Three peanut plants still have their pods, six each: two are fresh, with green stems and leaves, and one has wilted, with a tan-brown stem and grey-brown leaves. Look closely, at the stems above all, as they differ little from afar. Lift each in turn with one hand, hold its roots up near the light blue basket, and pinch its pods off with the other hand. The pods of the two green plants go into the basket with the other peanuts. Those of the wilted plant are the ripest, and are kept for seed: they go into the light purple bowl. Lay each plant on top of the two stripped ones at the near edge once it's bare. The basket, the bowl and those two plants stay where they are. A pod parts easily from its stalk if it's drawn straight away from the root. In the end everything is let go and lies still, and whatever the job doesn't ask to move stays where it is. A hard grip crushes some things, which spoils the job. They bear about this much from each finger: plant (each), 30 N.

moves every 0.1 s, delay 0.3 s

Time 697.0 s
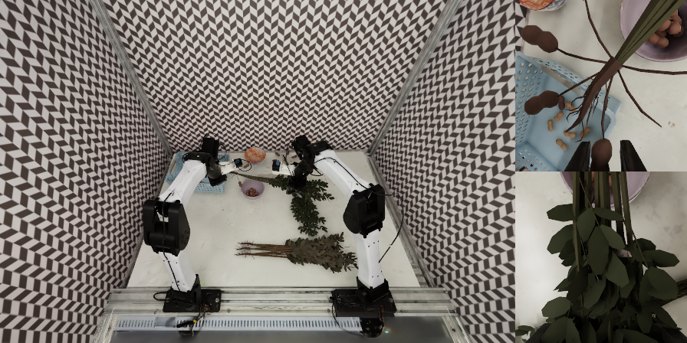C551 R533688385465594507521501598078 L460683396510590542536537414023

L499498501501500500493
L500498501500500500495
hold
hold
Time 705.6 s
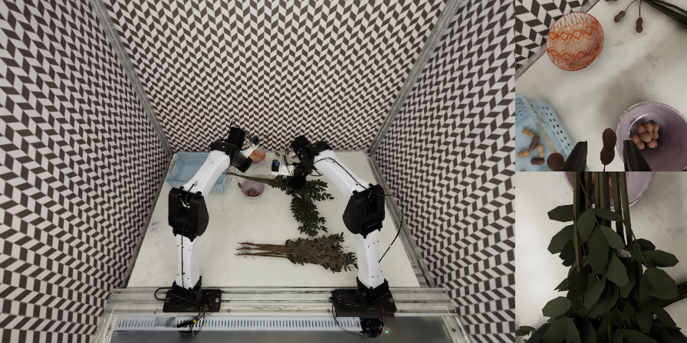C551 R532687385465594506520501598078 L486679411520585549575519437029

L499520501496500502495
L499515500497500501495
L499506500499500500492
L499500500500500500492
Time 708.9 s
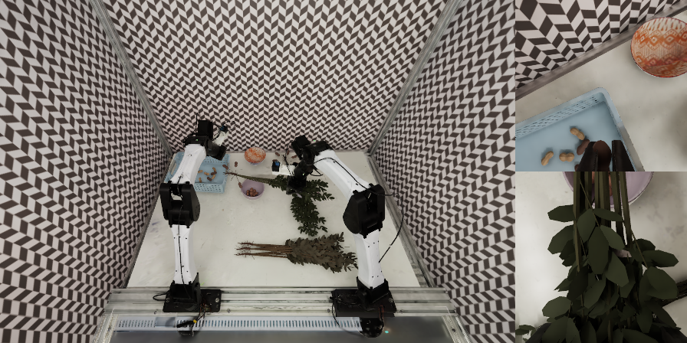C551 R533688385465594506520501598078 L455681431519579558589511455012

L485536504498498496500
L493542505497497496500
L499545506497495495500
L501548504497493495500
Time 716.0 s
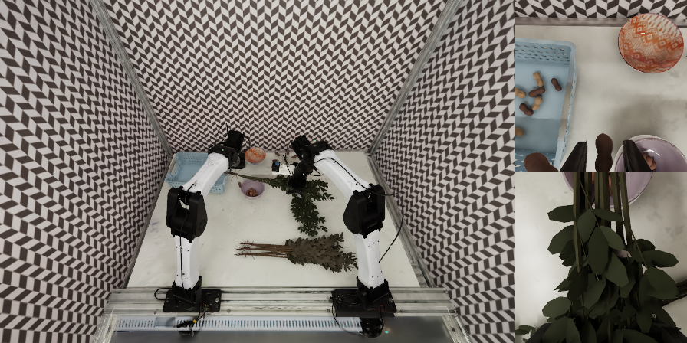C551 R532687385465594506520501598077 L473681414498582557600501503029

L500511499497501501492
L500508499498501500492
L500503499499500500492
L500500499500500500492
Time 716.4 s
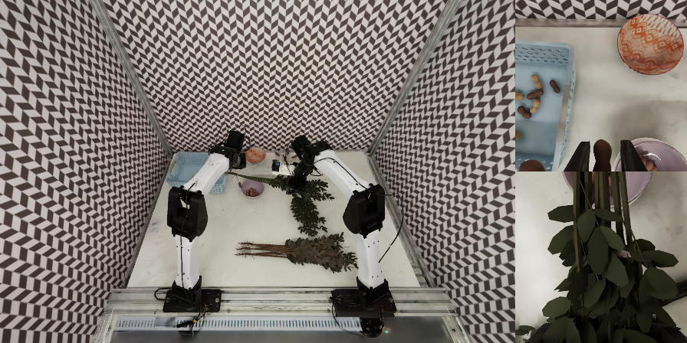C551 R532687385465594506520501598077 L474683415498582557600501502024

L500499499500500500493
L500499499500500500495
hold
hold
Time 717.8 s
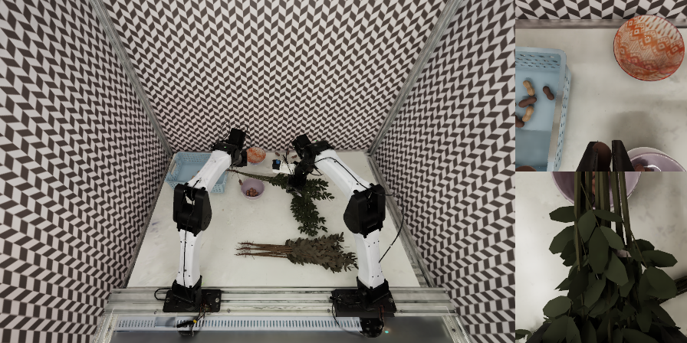C551 R533687387465593509523500597077 L475684420499583555600500501012

L465481512503501496500
L465488506501502495500
L464490503501503494500
L477490501501503495500
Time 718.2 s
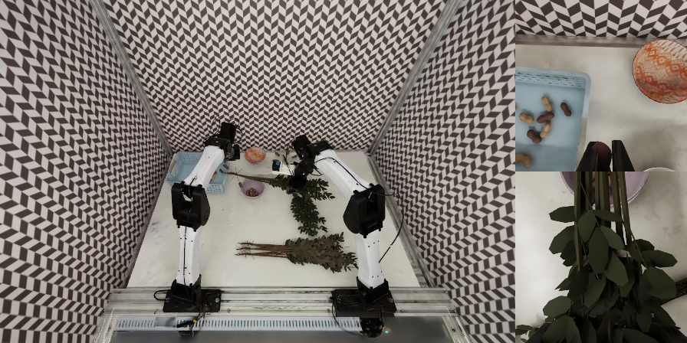C551 R533687385465593507520500598077 L465681426499582558600499504012

L478496497500503495500
L478500495500503495500
L475505493499503495500
L473507494499501495500
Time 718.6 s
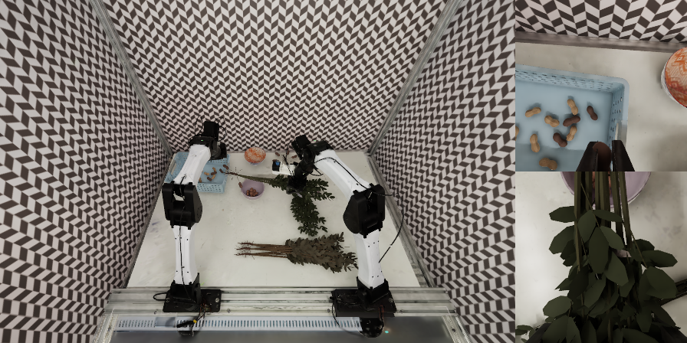C551 R533687385465593507520500598077 L451682428500583556600495506012

L473506496501500495500
L478509496501501495500
L491501498502502496500
L494502501502502496500
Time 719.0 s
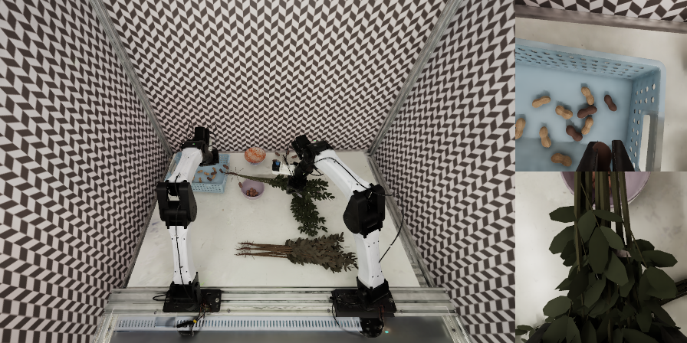C551 R533687385465593507520500598077 L442692425503587549599492507012

L493508502502501496500
L490522499499500496500
L492519499499500497500
L493524501498500497500
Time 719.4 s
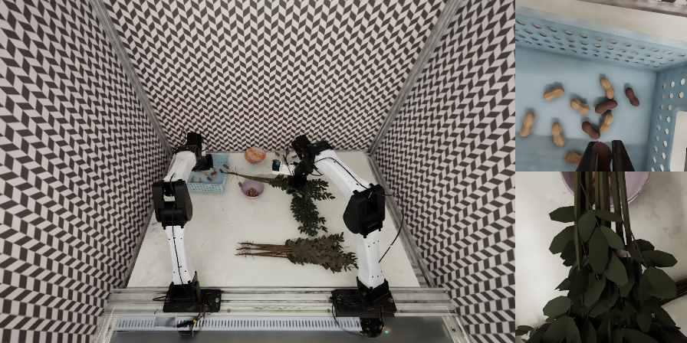C551 R533687385465593507521501598077 L436698422506589546599489509012

L496532502497500497500
L498536501496500497500
L499528500496500497500
L500514501
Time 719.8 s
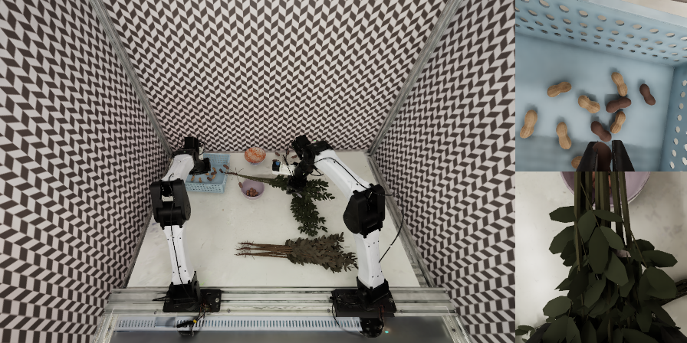C551 R533687385465594507521501598077 L433704421507589544599487510012

L502501503501500498516
L502498504502500498516
L502498503501500498510
L502498503
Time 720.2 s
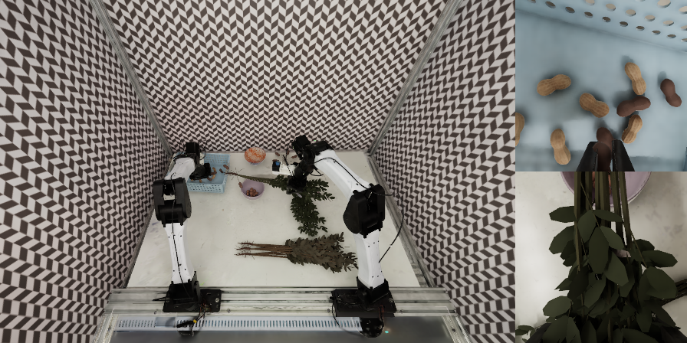C551 R533688385465594507521501598077 L432713420508591540598487512014

L502499502
L501499502
L504482500501496496500
L507465499501491492500
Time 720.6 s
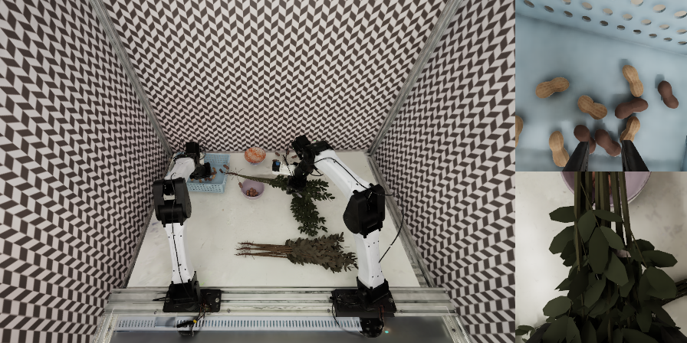C551 R533688385465594507521501598077 L432712421508591540598486511026

L515445493500487488500
L522427487500484485500
L529416480500482483507
L525430482501487487507
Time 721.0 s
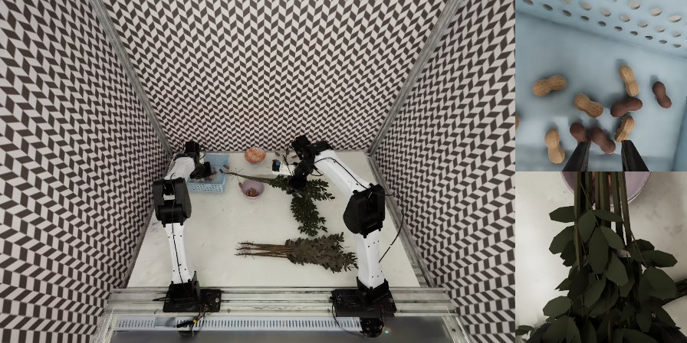C551 R533688385465594507521501598077 L433711421511591540597482515026

L530433479501487487505
L537442474498486485500
L545442468495483482500
L543452471496485484500
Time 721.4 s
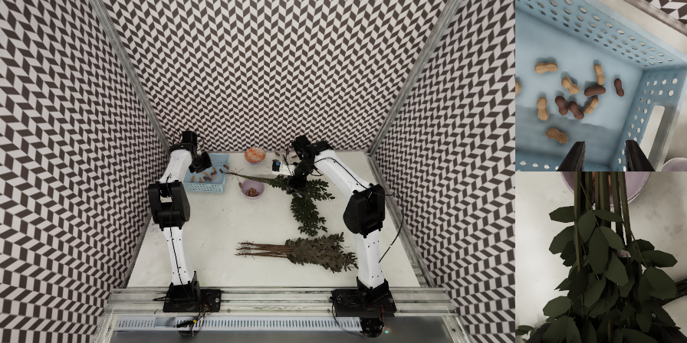C551 R533688385465594507521501598077 L438692418516589543590469530033

L535462477498488488500
L524477481498491492500
L516489484497493494500
L514495485497494496500
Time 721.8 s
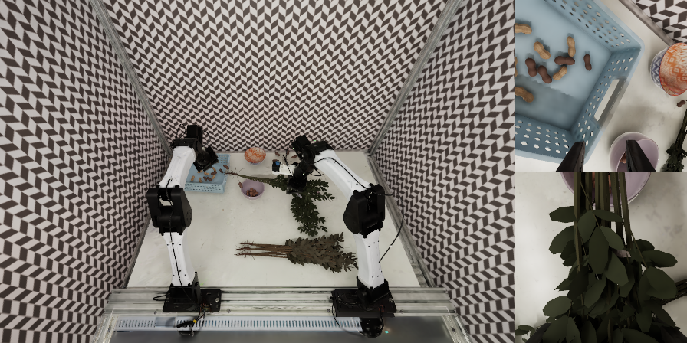C551 R533688385465594507521501598077 L450680412523587542580458542033

L513493486499496496500
L513489488501497497500
L513484490502497497500
L512482493503497497500
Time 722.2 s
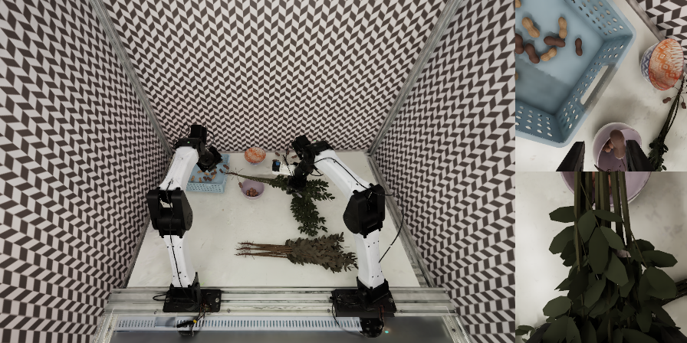C551 R533688385465594507521501598077 L455680409526588541574455550033

L511483493503498498500
L508485494503499499500
L506486494503500500500
L504486495503500500500
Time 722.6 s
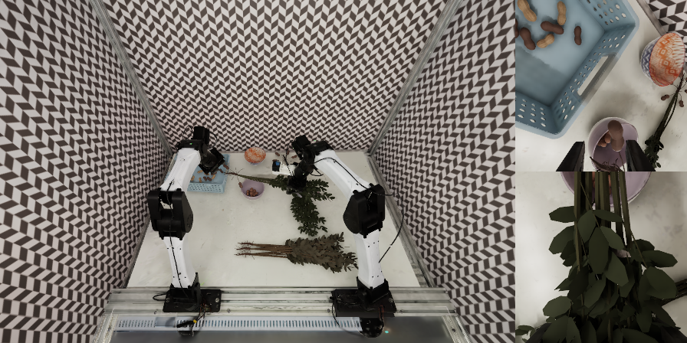C551 R533688385465594507521501598077 L457680407527588540571454553033

L504486495503500500500
L504486495503500500500
L504486495503500500500
L503487496503500500500
L502491497
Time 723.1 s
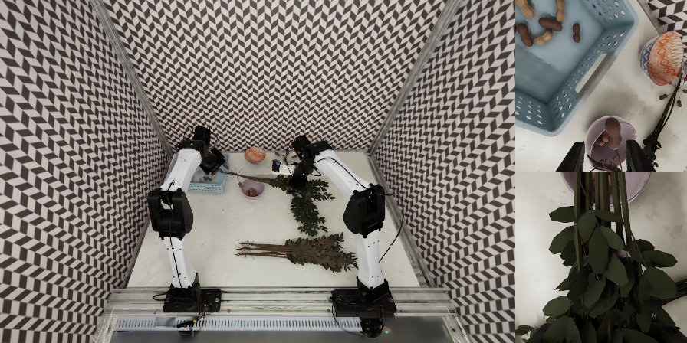C551 R533688385465594507521501598077 L458680407527588540570454554033

L500498499
L499503500
L499504500
L499504500
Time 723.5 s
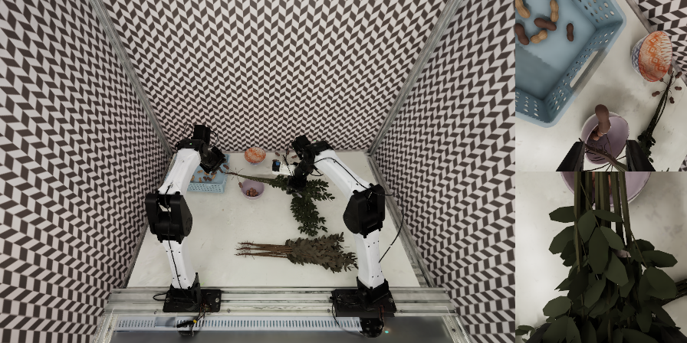C551 R533688385465594506521501598077 L459676405528586543570451552033

L500503500
L500503501
hold
hold
hold
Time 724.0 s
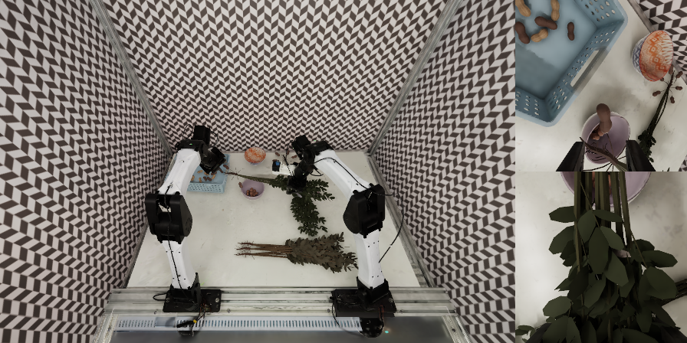C551 R533688385465594506521501598077 L459676405528586542570452552033

hold
L503513507
L507525513
L508532516
L508538516
L504529512498500501495
L501516508499499501495
L499508504
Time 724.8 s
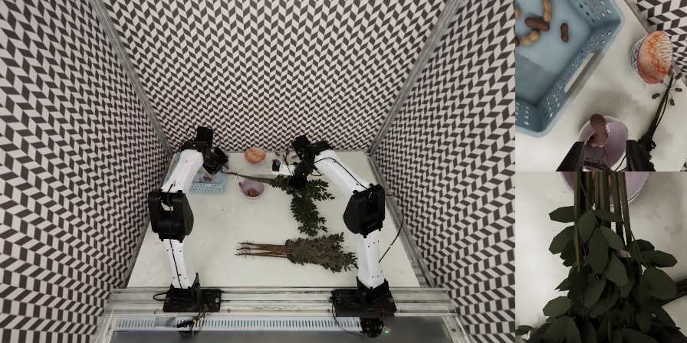C551 R533688385465594506521501598077 L462680408528586543570451551033

L499505502
L499506502
L499506501
L499506501499500500495
